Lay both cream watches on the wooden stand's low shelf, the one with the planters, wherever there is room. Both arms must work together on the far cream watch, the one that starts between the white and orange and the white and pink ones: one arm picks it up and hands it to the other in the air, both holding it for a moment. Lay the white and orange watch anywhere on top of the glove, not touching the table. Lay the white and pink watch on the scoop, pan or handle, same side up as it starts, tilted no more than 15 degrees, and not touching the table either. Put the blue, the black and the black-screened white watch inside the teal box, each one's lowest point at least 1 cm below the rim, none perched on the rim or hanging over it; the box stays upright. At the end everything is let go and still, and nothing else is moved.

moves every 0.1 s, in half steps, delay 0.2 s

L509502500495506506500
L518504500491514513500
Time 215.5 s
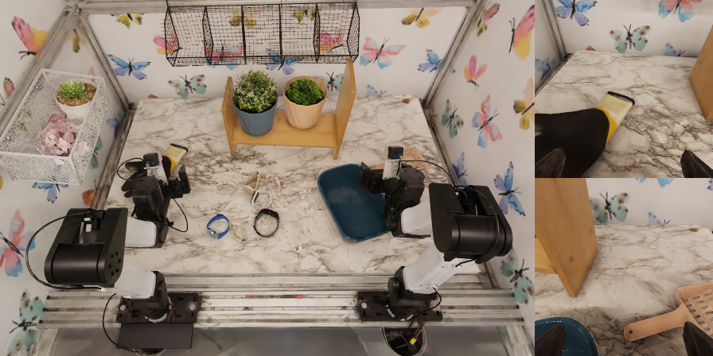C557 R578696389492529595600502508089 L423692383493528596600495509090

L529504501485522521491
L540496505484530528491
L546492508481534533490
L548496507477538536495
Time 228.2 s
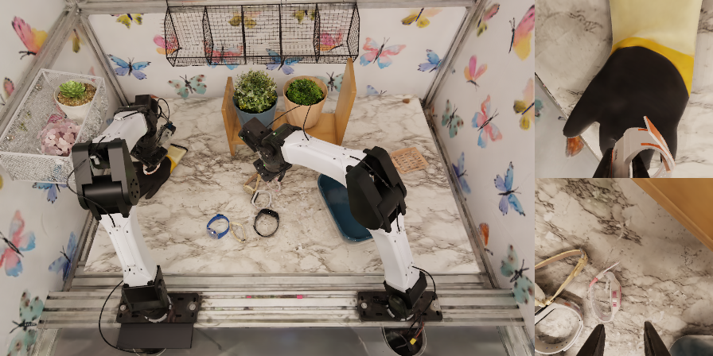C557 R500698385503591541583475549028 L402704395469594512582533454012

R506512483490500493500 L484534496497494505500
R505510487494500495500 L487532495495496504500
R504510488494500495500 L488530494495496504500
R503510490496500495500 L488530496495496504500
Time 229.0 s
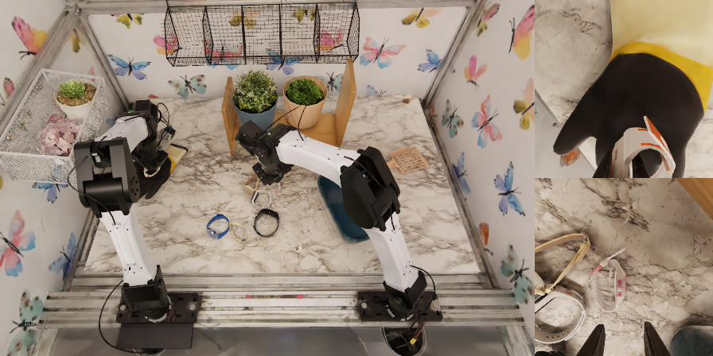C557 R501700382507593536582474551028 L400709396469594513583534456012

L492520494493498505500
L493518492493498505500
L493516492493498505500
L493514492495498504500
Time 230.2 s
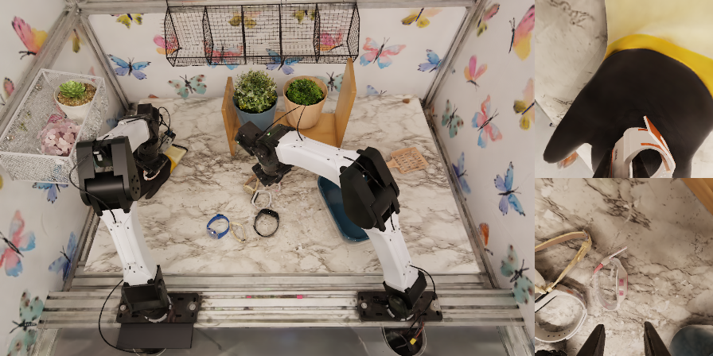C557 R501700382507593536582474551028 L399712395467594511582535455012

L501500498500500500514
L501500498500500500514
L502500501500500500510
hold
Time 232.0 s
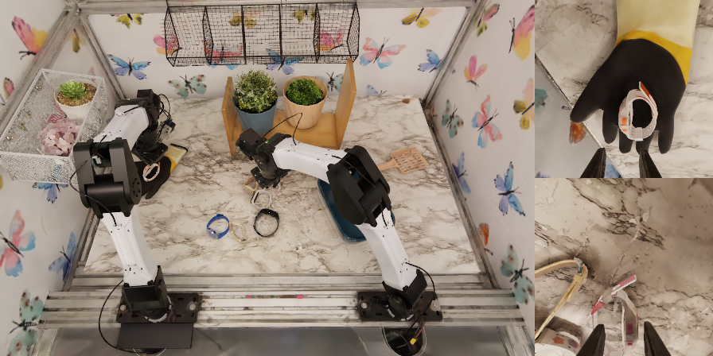C557 R500712388506592538584475549028 L403699393467594507583533455025

R516534499494498495500 L505460503509502500500
R515532497494498495500 L505464503509502500500
R516530495494498495500 L505476503506502501500
R516526495494498495495 L504492502
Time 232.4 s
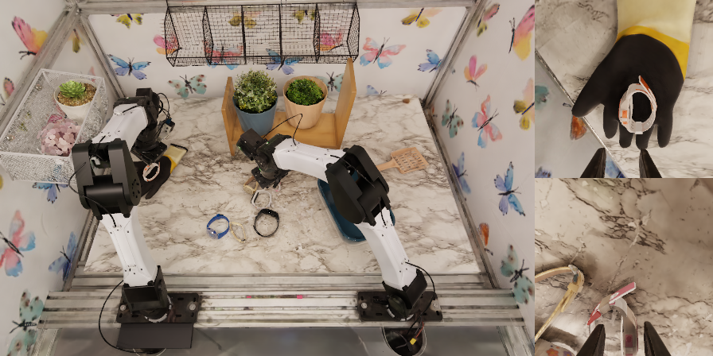C557 R499713389505592539584475549028 L403696393466594509583534456025

R516524495494498495495 L502504501
R517524493494498495492 L500508500
R517524493494498495492 L498506499
R514522494494498495492 L500506500
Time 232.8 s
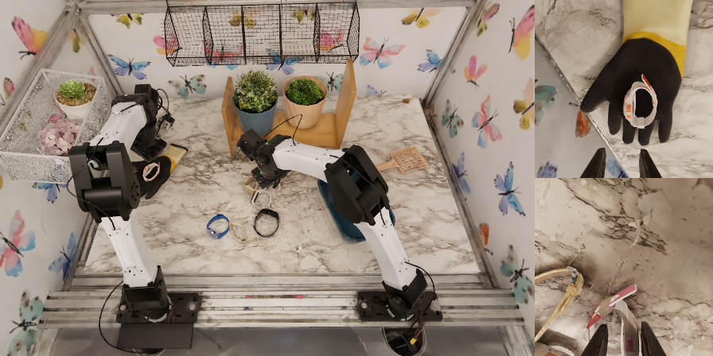C557 R500714389505592538584475549021 L404693393466593512583535456025

R507514495496498495492 L500506500
R502506496498498499493 L500506500
R498504495498498499495 L500506500
R500504496498500499495 L500506500
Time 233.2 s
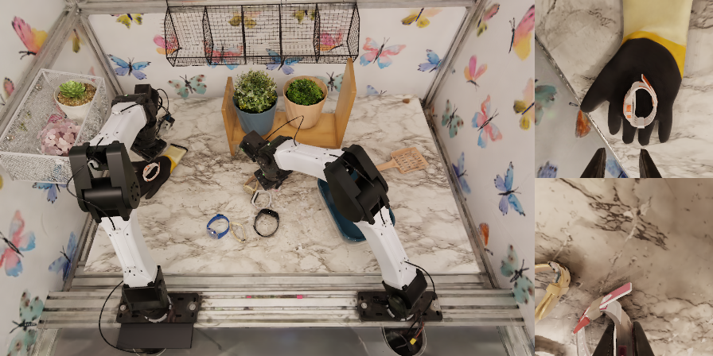C557 R502716389507593537583474549012 L404693393466593512583535456025

R500504496498500499495 L498506499
R500484496498500499506 L498506499
R498464495 L498506499
R499448493 L498506499
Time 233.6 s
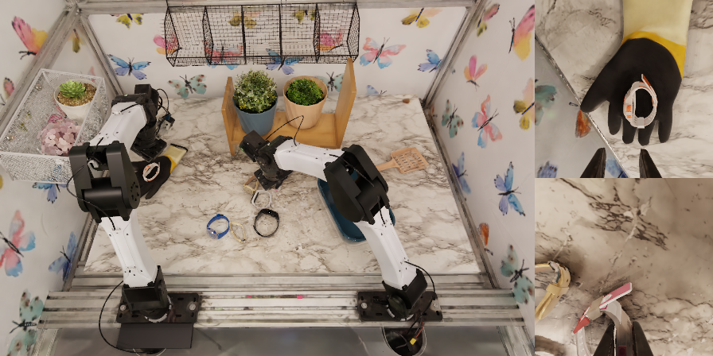C557 R502716389507593537583474549011 L404693393466593512583535456025

R499434497 L498506499
R497428501 L498506499
R496428503 L498506499
R496432503504500505500 L500504500
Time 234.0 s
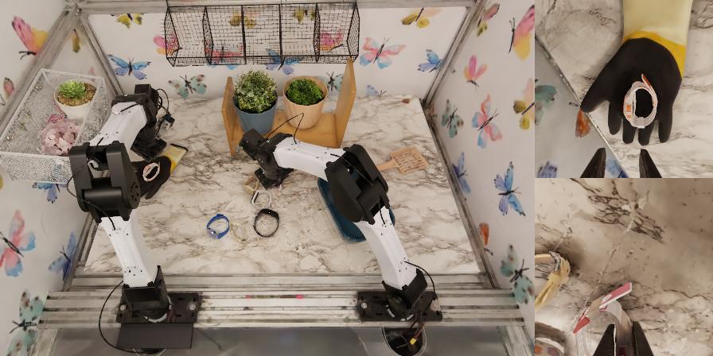C557 R502714388509594534582474550012 L404693393466593511583535456025

R496432503506500505500 L501502498
R495432504506500505500 L500500500
R493428505508500506500
R492424507510500507500
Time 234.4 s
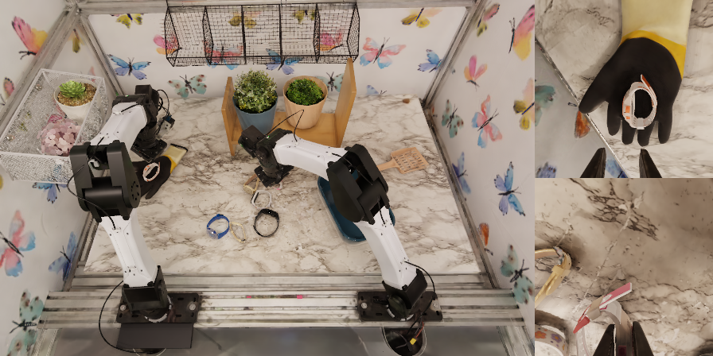C557 R503712387510594533582473551012 L404694393466594511583535456025

R492424507510500507500
R495428506510500507500
R494430508509500509500
R494434508509500509500
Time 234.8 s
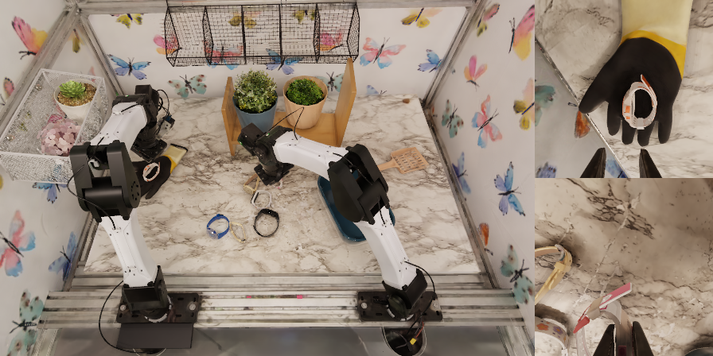C557 R503709388511594532582473551012 L403694393466594511583535456025

R492436507509500509500
R490438506510500507500
R492438507512500508500
R494446508510502507500
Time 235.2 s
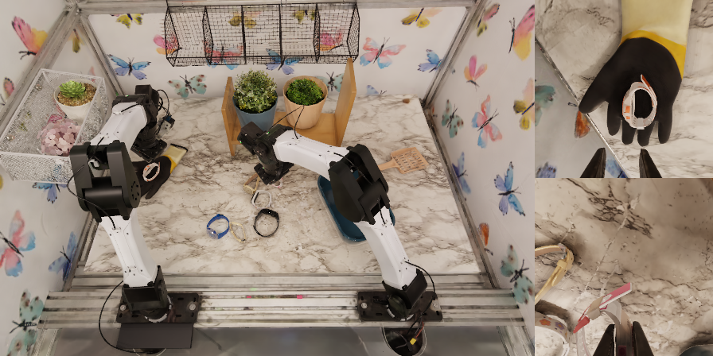C557 R503708387510594532582473551012 L403694393466594511583535456025

R496462507506502505500
R498486504
R503508499
R506514496
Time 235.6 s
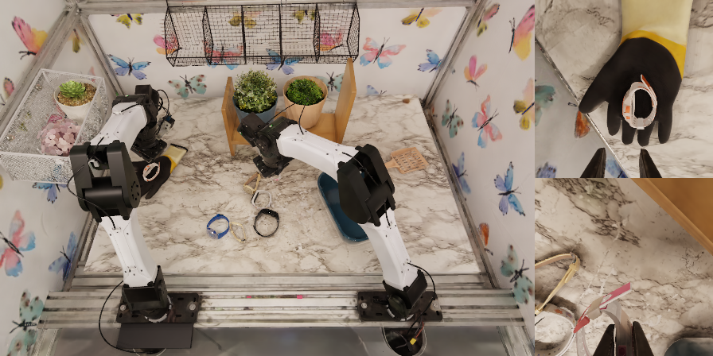C557 R501699389506593537583475550012 L403694393466594511583535456025

R505514498
R504512497
R504512497
R504512497
R503512499
R503512499
R503510499
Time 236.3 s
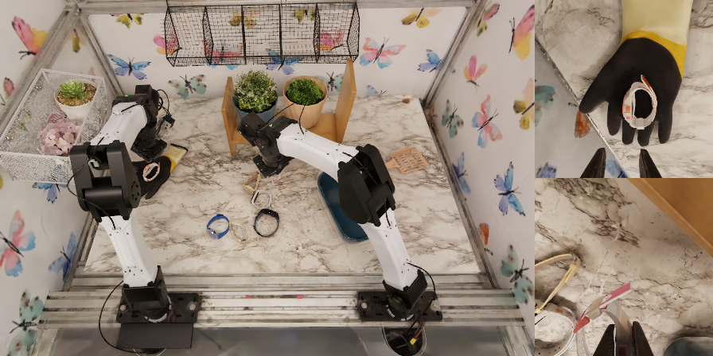C557 R502700389506593536583475550012 L403694393466594511583535456025

R503510499
R500508500
R499504502
R497504501
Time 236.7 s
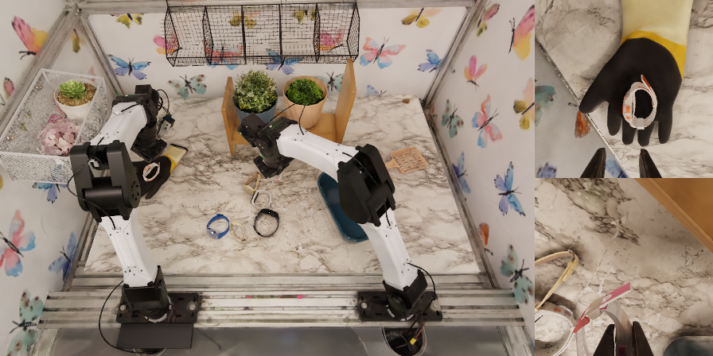C557 R502700388507593536583474550012 L403694394466594511583535456025

R497504501
R499504502
R499504502
hold
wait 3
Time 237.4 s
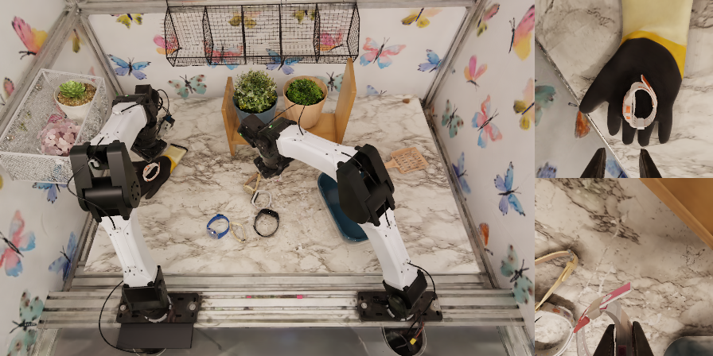C557 R502701388508593535583474550012 L403694394466593511583535456025

hold
R525490490502508501500
R553482480502516501500
R552478477502514501500
R557448480506518505500
R561428486512522508500
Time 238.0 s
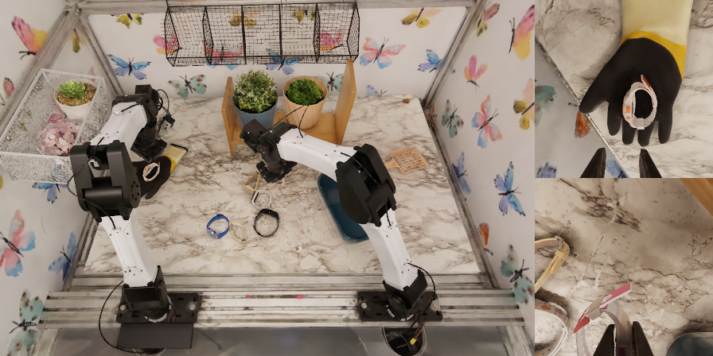C557 R508706384513594531584473548011 L403694394466593511583535456025

R575428476510526507500
R559442481508522506500
R563450478507522504500
R568454472505524503500
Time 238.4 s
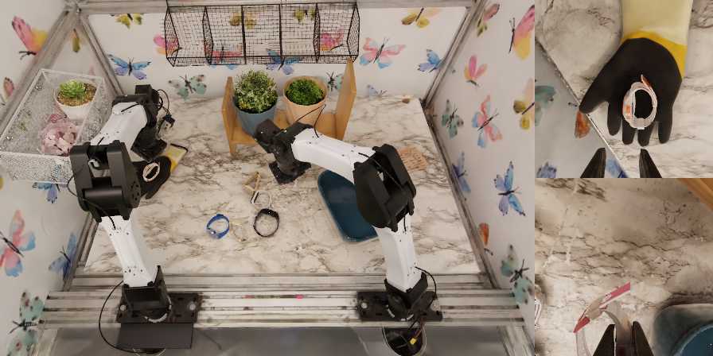C557 R516700382514593533588473539011 L403694394466593511583535456025

R584454464504526502500
R565452475505520503500
R568450477505522503500
R573456472504524502500
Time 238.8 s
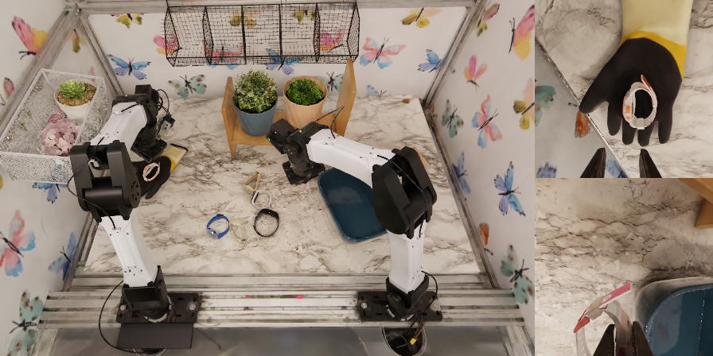C557 R525696378517593532592473529011 L403694394466593511583535456025

R588458464502526501500
R571462471502522501500
R572462478502522501500
R577466481503524499500
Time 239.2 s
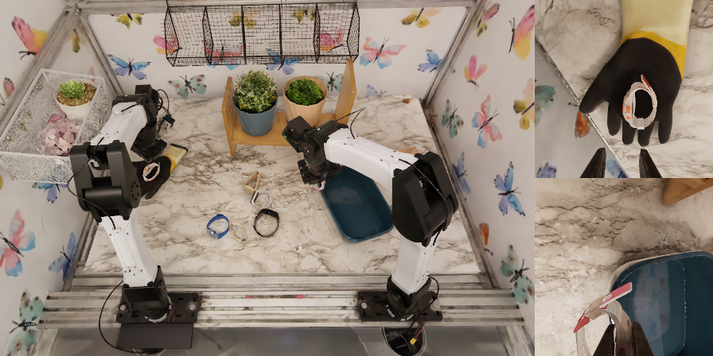C557 R538691375521593530595474515011 L403694394466593511583535456025

R594470479503526499500
R575470480503520499500
R573472488503520499500
R575478498502522501500
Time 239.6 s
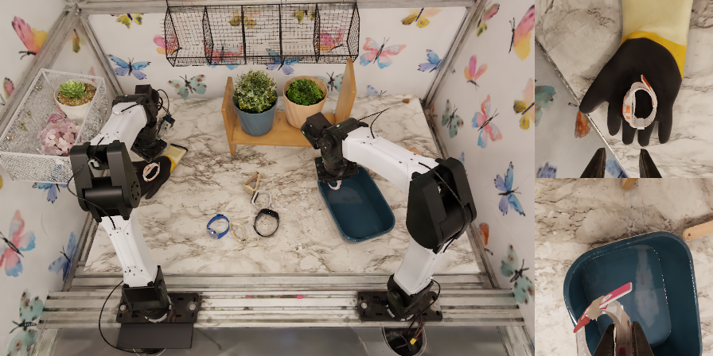C557 R549689373525593528596473503011 L403694394466593511583535456025

R589484501502526501500
R571482498502520501500
R565484504502518501500
R563486512504516502500
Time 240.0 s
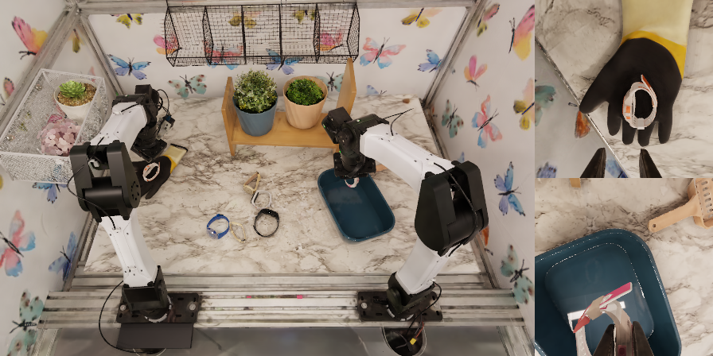C557 R560689375528593524596473491011 L403694394466593511583535456025

R577490521502520501500
R561490518502516501500
R552496529502512501500
R551500542504512502500
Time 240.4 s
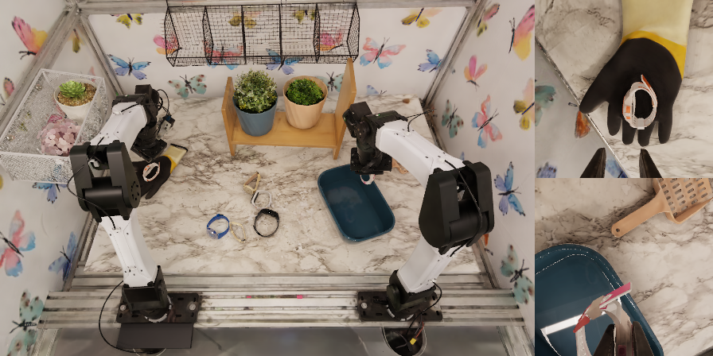C557 R572689377531593521594473478011 L403694394466593511583535456025

R560504553504514500500
R549500541504512500500
R545500543504510500500
R550500548504512502500
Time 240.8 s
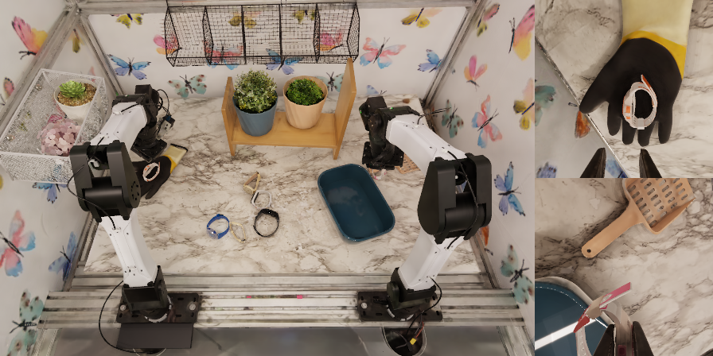C557 R583692383534593516590473467011 L403694394466593511583535456025

R560502558504514500500
R550500543504512502500
R549502541502512501500
R549500545502512501500
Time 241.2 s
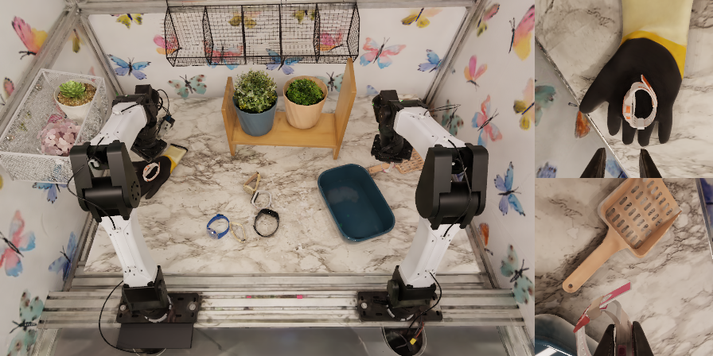C557 R590694390535592514588473460011 L403694394466593511583535456025

R559504555502514501500
R548504534500512500500
R551510528500512500500
R549514532500512500500
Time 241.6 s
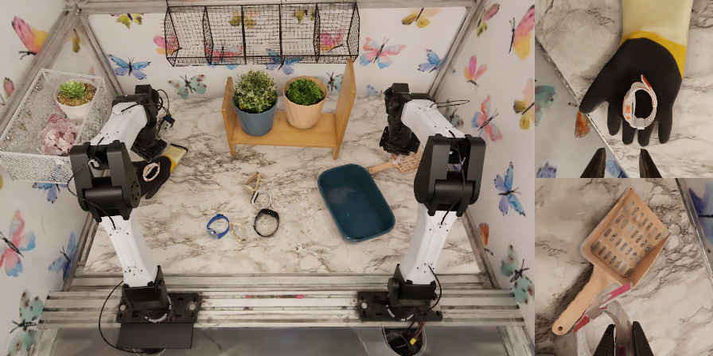C557 R598696398536592513584474452011 L403694394466593511583535456025

R559520544500516500500
R544514532500512500500
R540526518499510502500
R532532512500508500500
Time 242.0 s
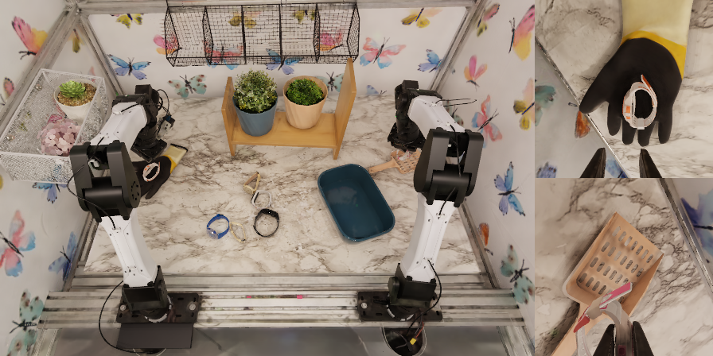C557 R608701405537592510579474445011 L403694394466593511583535456025

R528534516
R523538516
R520530515
R514522512
